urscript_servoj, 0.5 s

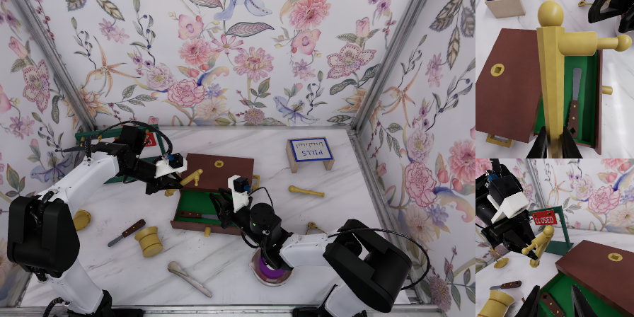R joints 48 88 28 58 4 15, 293 3 185, 72 69 -4, 66 -70 -26, 32. L joints -11 99 79 -51 43 70, 347 123 162, 11 -72 -69, -99 -7 -9, 15. Camera -144 -53 865, 64 0 -77, -1 -100 0
servoj([0.8363, 1.5289, 0.4810, 1.0161, 0.0756, 0.2593]) # right
rq_move(169) # right
servoj([-0.1858, 1.7263, 1.3745, -0.8903, 0.7582, 1.2183]) # left
rq_move(215) # left

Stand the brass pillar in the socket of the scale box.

servoj([0.8297, 1.7252, 0.6108, 1.2702, -0.0360, 0.3251]) # right
rq_move(173) # right
servoj([-0.1660, 1.6749, 1.3490, -0.8482, 0.8812, 1.2358]) # left
rq_move(255) # left
